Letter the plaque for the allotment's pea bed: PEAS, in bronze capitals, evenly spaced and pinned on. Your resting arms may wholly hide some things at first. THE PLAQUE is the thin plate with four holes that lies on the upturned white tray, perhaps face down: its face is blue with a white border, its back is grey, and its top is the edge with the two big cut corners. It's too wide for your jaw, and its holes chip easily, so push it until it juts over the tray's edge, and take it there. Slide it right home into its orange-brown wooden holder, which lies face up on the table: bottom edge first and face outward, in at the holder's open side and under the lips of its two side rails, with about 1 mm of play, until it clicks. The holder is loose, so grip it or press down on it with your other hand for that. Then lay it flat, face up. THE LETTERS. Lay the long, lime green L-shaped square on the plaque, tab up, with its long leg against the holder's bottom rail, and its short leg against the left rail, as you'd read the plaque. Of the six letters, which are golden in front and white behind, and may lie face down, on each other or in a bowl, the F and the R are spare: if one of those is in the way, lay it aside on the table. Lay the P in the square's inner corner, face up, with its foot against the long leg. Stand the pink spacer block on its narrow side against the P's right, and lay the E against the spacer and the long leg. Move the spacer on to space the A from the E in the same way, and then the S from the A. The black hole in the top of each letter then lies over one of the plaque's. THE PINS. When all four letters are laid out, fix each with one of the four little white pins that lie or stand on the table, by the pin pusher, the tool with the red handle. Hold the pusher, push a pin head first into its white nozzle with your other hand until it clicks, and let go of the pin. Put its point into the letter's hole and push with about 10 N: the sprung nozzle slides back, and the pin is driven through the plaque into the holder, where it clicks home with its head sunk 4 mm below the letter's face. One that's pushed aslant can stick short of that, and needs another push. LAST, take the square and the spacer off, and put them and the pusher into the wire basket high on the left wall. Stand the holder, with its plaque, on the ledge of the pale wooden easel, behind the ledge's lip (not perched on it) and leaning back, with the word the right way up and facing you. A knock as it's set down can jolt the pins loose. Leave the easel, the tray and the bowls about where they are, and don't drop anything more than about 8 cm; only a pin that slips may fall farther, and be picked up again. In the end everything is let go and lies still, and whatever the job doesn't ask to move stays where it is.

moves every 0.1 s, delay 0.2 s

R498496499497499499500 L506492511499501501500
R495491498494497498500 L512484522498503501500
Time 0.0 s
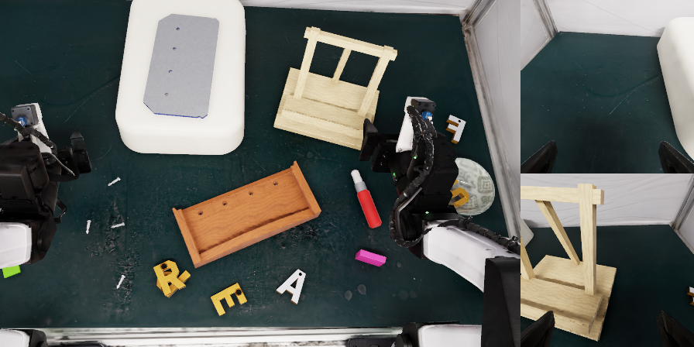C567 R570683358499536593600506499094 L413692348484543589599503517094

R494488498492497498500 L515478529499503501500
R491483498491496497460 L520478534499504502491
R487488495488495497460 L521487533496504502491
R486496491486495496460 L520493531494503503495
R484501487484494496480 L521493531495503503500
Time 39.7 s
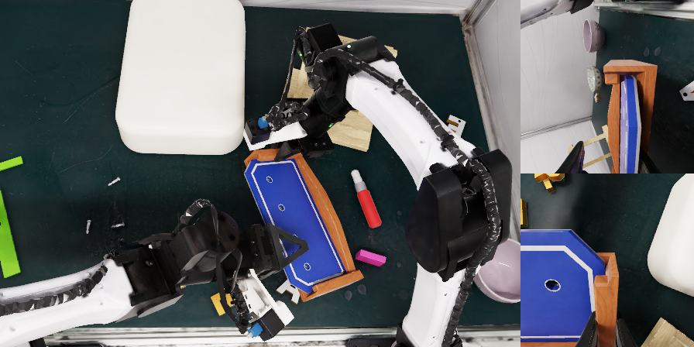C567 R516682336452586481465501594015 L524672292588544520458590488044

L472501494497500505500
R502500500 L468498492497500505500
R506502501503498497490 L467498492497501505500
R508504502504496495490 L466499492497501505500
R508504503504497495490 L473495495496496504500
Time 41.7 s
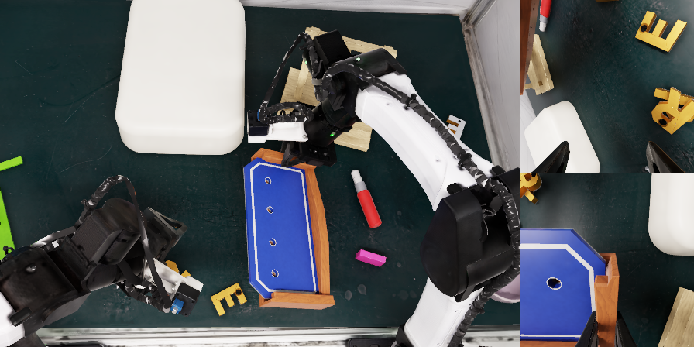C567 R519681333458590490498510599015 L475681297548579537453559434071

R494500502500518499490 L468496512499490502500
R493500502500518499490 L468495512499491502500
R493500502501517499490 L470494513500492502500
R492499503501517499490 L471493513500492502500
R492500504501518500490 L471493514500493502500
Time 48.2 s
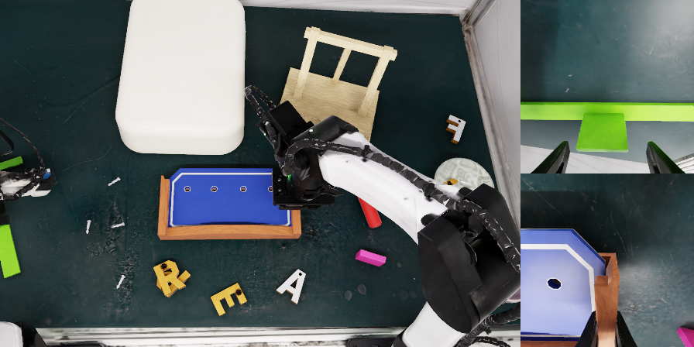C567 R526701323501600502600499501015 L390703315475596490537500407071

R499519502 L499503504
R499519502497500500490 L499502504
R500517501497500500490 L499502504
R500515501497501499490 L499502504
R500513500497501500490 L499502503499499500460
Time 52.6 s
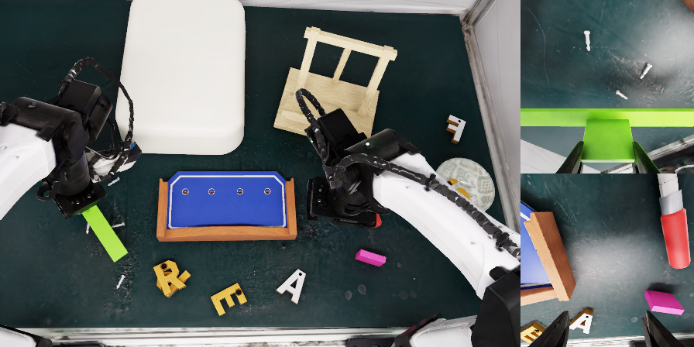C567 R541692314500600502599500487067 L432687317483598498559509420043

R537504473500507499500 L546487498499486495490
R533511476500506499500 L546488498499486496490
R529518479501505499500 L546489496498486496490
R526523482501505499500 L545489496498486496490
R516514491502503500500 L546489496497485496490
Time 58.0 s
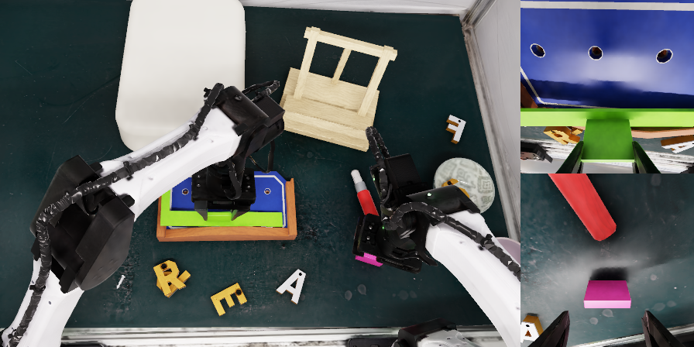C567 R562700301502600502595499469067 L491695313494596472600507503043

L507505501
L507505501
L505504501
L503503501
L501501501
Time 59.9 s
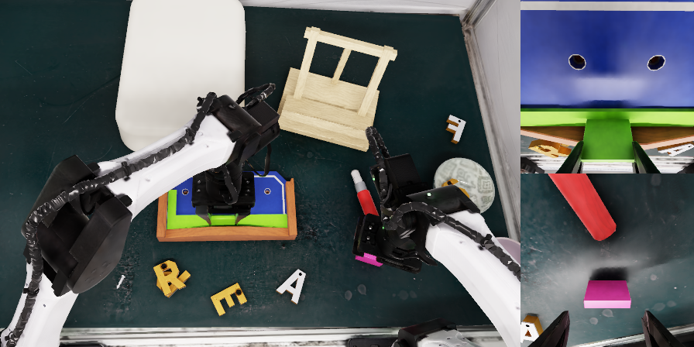C567 R562700301502600502595499469067 L493699313502596473600499503043

L495501498
L495501498
L495501499
L496501498
L497501498
L497502498
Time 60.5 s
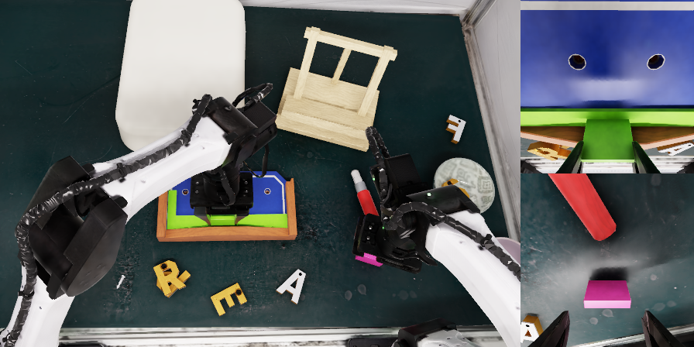C567 R562700301502600502595499469067 L493699313503597474600497503043

L497502498
L497502498
L497502499
L497502499
L497502498
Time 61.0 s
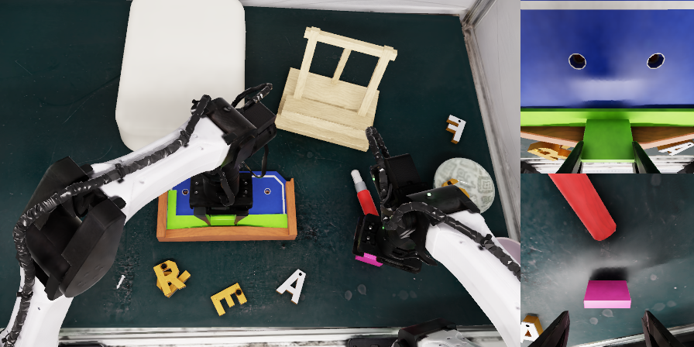C567 R562700301502600502595499469067 L493699313504597474600497502043

L497502499
L497502499
L497502498499500501514
L497502499499500502514
L497502499499500501512
L501498502
L502497503
L502497502
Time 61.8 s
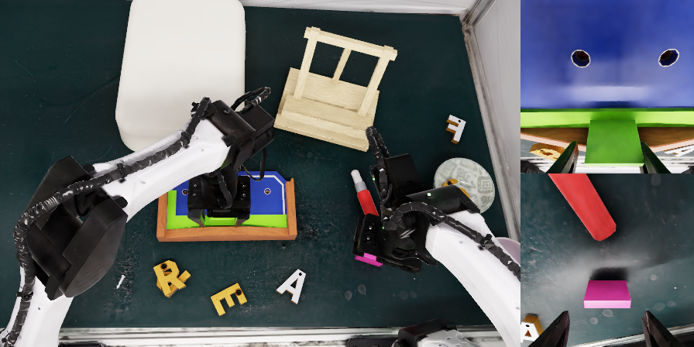C567 R562700301502600502595499469067 L491700312502596473600498501055

L504497503
L505496504
L504497503
L502499501
L501495499501499500500
L501489499502498499500
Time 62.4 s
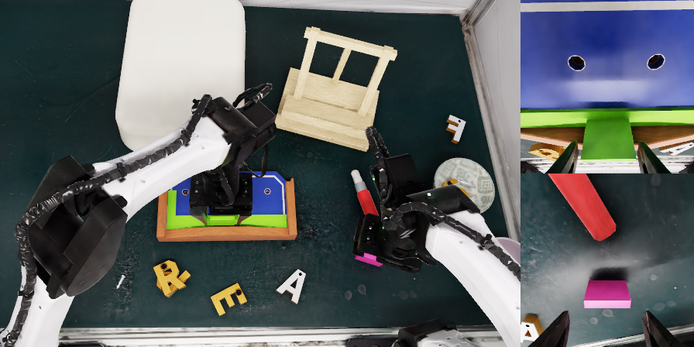C567 R562700301502600502595499469067 L492700313503596474600497501055

L501480500504498497500
L501471500506497495500
L498463496508505494520
L494459491509513494520
L489467485509520496511
L484478483509524497500
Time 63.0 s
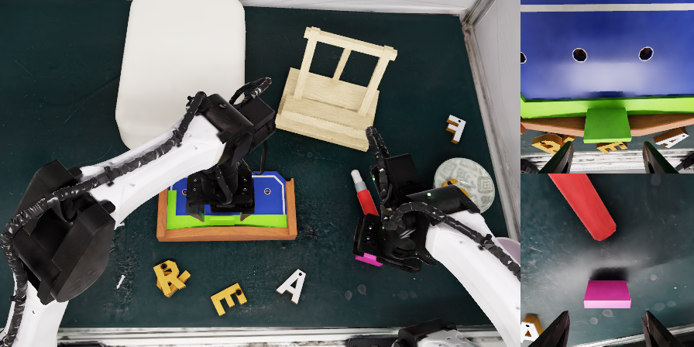C567 R562700301502600502595499469067 L492694313506597477600493500069

L482487480509526498500
L482491481510526497500
L484493484512527496500
L486495486513527495500
L487497487513527494500
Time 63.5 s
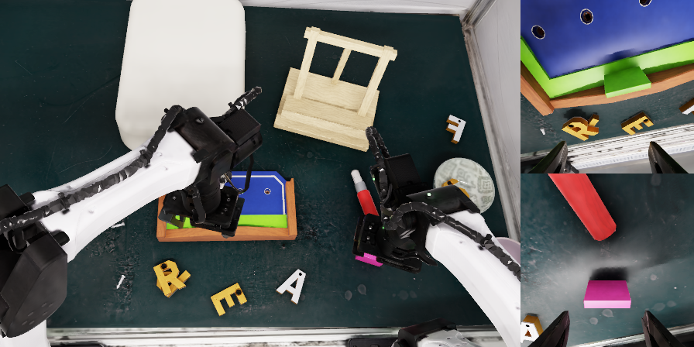C567 R562700301502600502595499469067 L485688305503598481596492474075

L488500488513527494500
L488502488513527493500
L489504488513527493500
L490506489513527493500
L491508490513527493500
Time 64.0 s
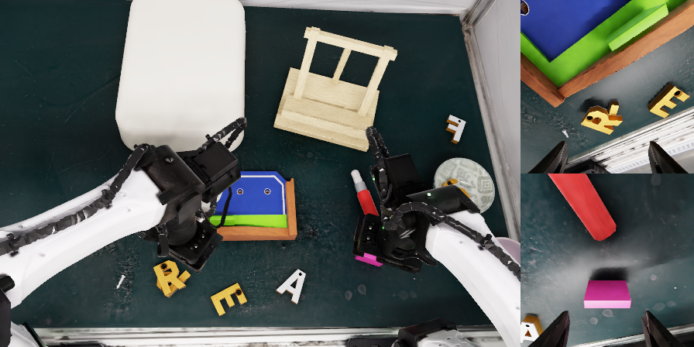C567 R562700301502600502595499469067 L476690296501599489583493445075

L493511492513526493500
L496511494513524493500
L501508498512520493500
L505507502510517493500
L507506505509513493500
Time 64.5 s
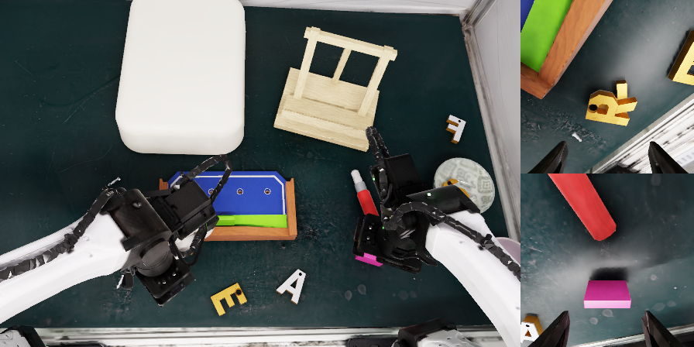C567 R562700301502600502595499469067 L469696288502600496563496423075

L507506505508511494500
L507505504508510494500
L507504504508509494500
L507504503508509494500
L507504503507508495500
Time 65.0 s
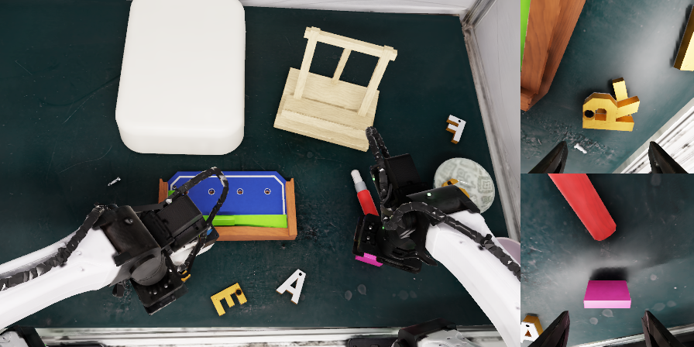C567 R562700301502600502595499469067 L468700287504600499552497415075

L508501504507506495500
L508498505506505495500
L508497505506503495500
L508496505505502495500
L507496504505502496500
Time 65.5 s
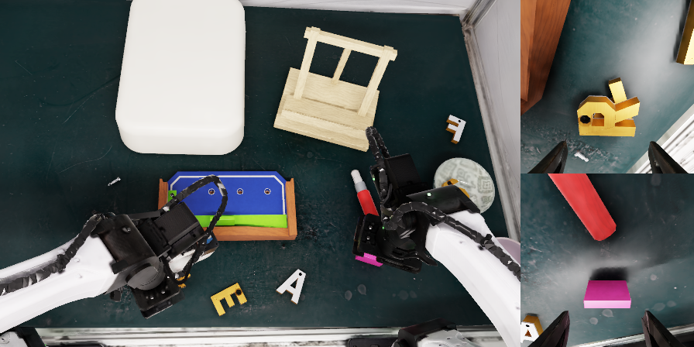C567 R562700301502600502595499469067 L467702287505600501546499411075

L507496504504502496500
L506497503504502496500
L504498503502501498500
L502500501
hold
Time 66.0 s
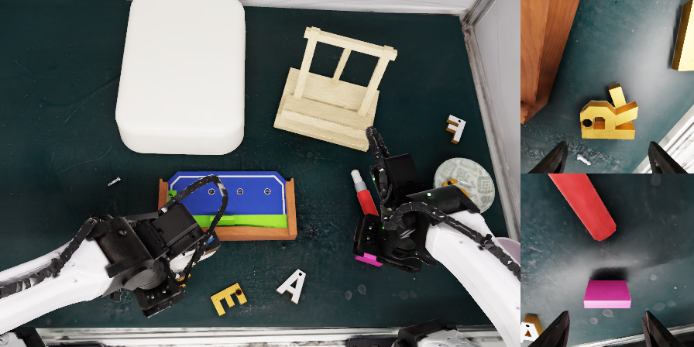C567 R562700301502600502595499469067 L469701288508600505545501411075

hold
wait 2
L500505500499500502500
L501508500497500504500
L501508500497500504500
L501508501497500503500
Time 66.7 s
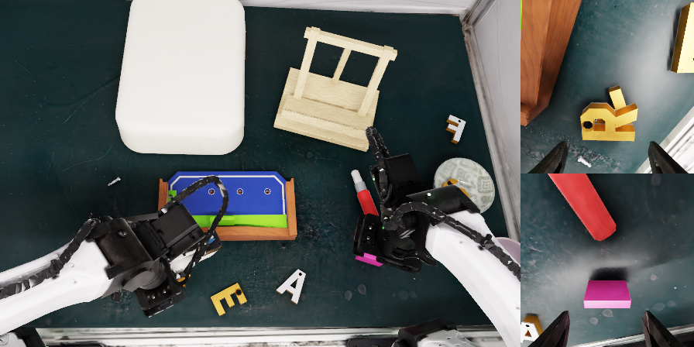C567 R562700301502600502595499469067 L469702288508600505544501410075

L503505503498500502500
L504505503498500502500
L504506503498500503500
L503506503498500503500
L503503502
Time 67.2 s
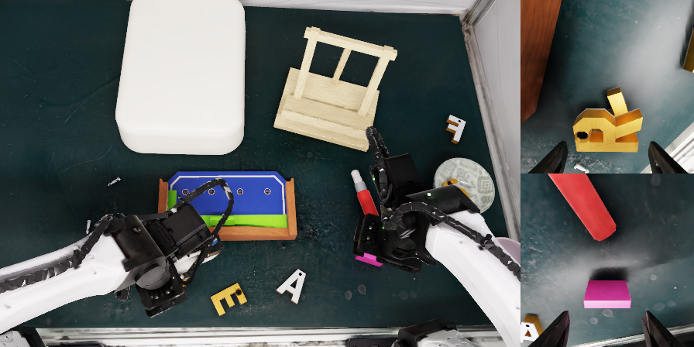C567 R562700301502600502595499469067 L469706288503600501544500410075

L502501502
L502499502
L502498502
L502498502
L502498502
L502499501
hold
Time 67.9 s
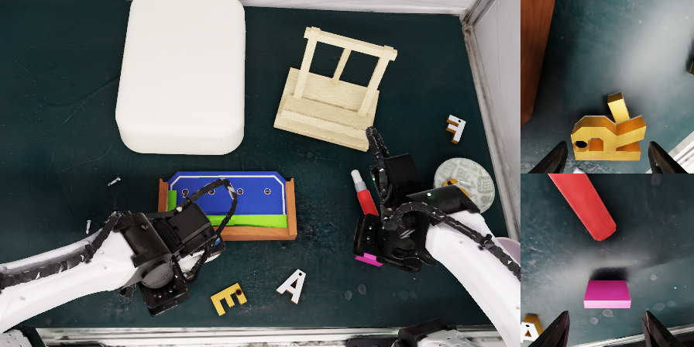C567 R562700301502600502595499469067 L469707288501600500544499410075

hold
hold
hold
hold
L500500500500499500460
R500499499 L500500500500499500460
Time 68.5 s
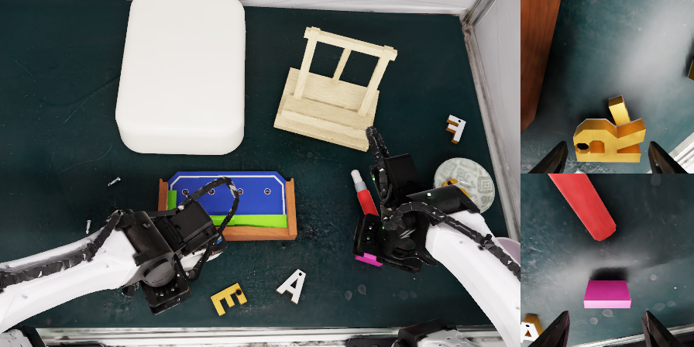C567 R562700301502600502595499469067 L470707288501600500544499410075

L500500500500499500460
L500500500500500500460
L500500500500500500460
L500500500500500500460
L500497500501500498490
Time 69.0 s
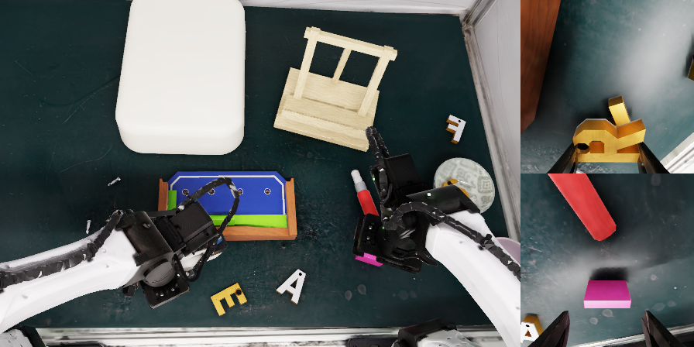C567 R562700301502600502595499469067 L470707288501600500544499410053

L500493500502500497490
L500485500504500494490
L499479500507500491490
L490479502505492492490
L480484503501484496490
L469492505498478500490
L462496506496476502490
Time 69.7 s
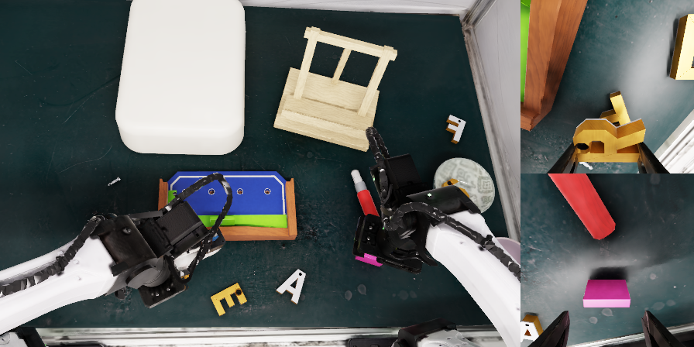C567 R562700300502600502595499469067 L470700289509599506546502411053

L457498506496476501490
L455498506496476501490
L453500506496476501490
L454501506496478501490
L454503505496478500490
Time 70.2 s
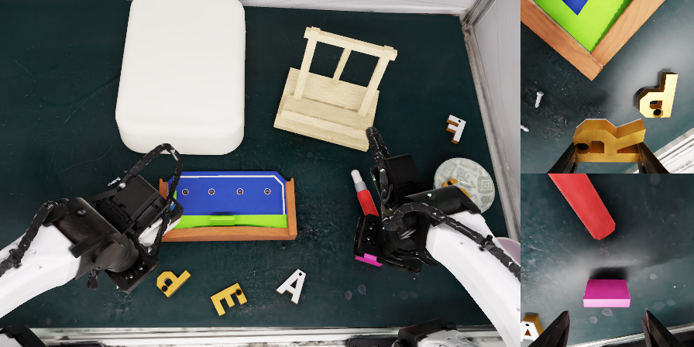C567 R562700300502600502595499469067 L455698294506600507571500430053

L455503505496479500490
L470503501497487500490
L472503501497488499490
L469504502497487499490
L460506505497481499490
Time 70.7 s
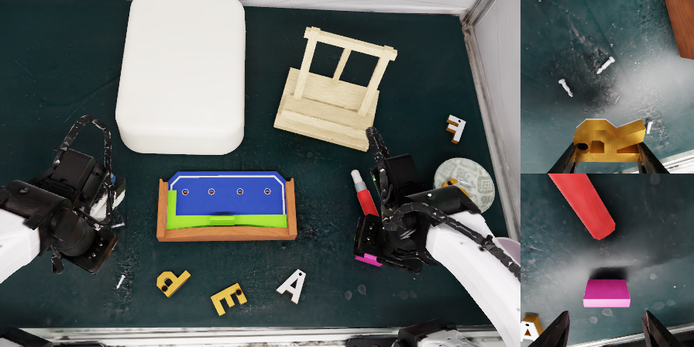C567 R562700300502600502595499469067 L438698298503600505589500455053

L459508506497480500490
L462510506497481500490
L464510508497481500490
L470512510499480500490
L475514512501480500490
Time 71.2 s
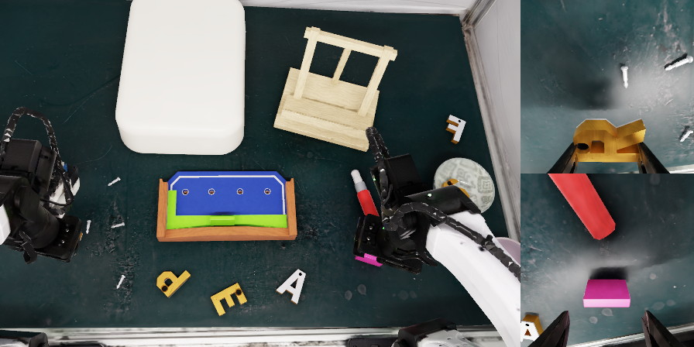C567 R562700300502600502595499469067 L422700300501600501598499482053

L485513511502486500490
L492512508503492500490
L497511505503496500490
L498512502502497500490
L498514499
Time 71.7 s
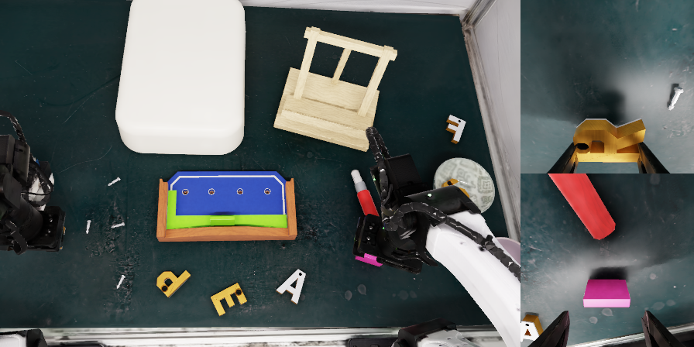C567 R562700300502600502595499469067 L415705302501600498600499499053

L498515498
L498511498
L498507498
L498504499
L498504498
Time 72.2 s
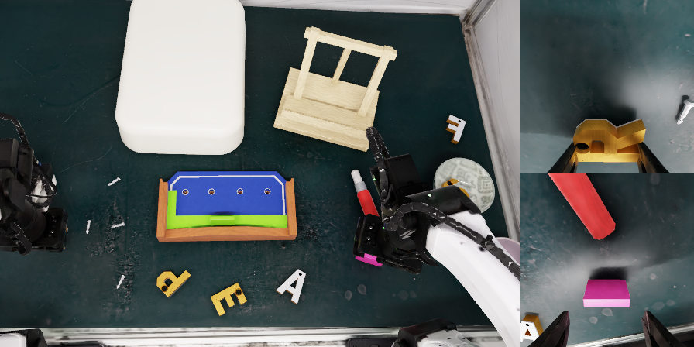C567 R562700300502600502595499469067 L415709303501600500600499500053

L498504497500498500515
L498504496500498499515
L499503496500499499514
L499502498
hold
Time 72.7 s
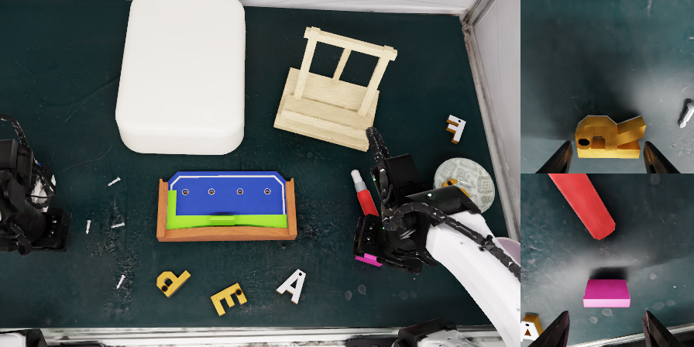C567 R562700300502600502595499469067 L414709303501600500600499501066

hold
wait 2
L501494499
L501489499
L501483499
L501480500
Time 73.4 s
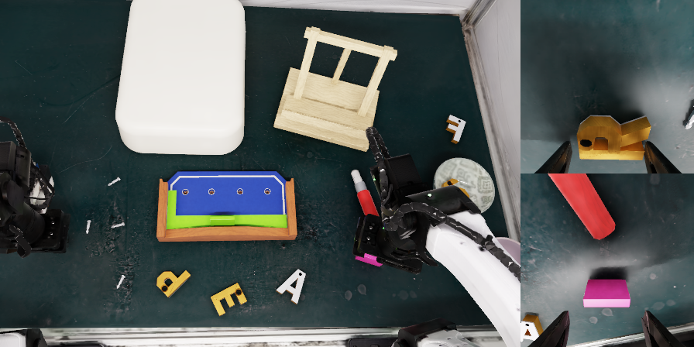C567 R562700300502600502595499469067 L414710303501600500600499502067

L511473499500495499508
L522469495500490498508
L525471493500488497505
L532476488499485497500
L537481485498482496500
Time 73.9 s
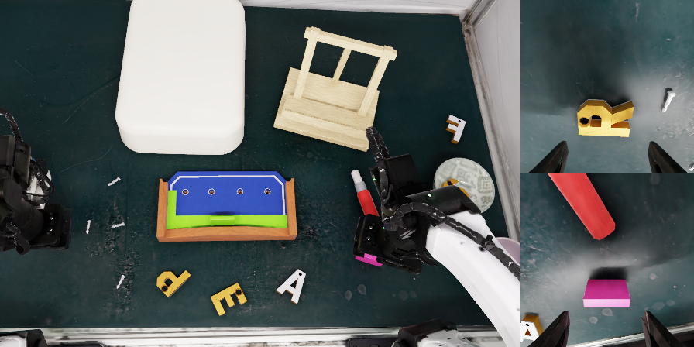C567 R562700300502600502595499469067 L417702303501600503600499506074

L532486487498485497500
L533488488498483497500
L535489489499481497500
L529490491499484498500
L531490491500483497500
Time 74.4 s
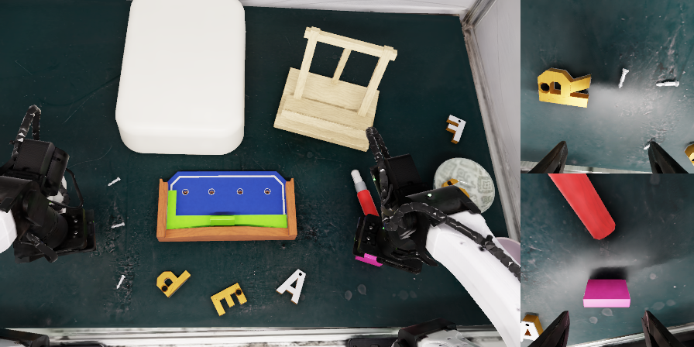C567 R562700300502600502595499469067 L430698298503600502598496520075

L534491491500481497500
L529491493501485498500
L532492493501484497500
L535493493501481497500
L531494494501485498500
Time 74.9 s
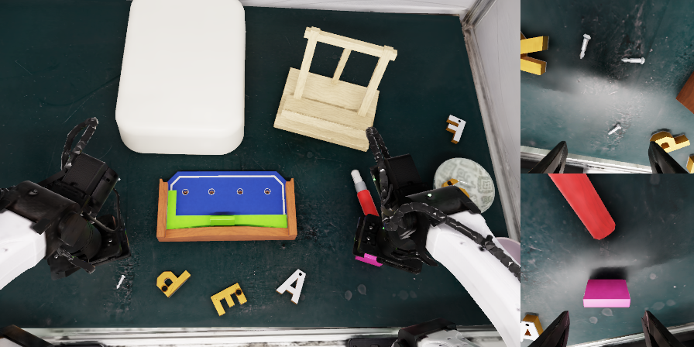C567 R562700300502600502595499469067 L443697294505600502594494533075

L533496494501483497500
L536498494501481497500
L532499496501484498500
L535500496501483498500
L533502498502482498500
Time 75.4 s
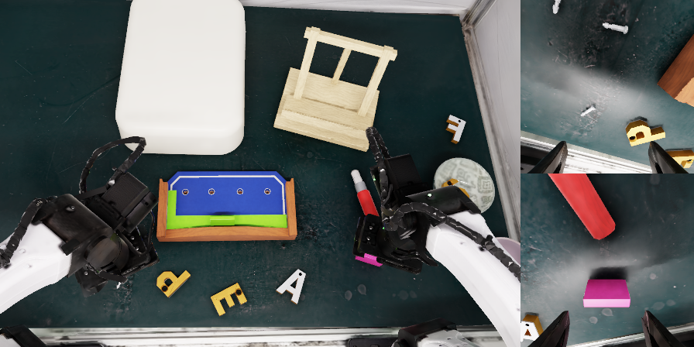C567 R562700300502600502595499469067 L455697289506600502588493547075

L534503496502483498500
L524501500502487498500
L519503503503487498500
L516505503503488499500
L515507502502490499500
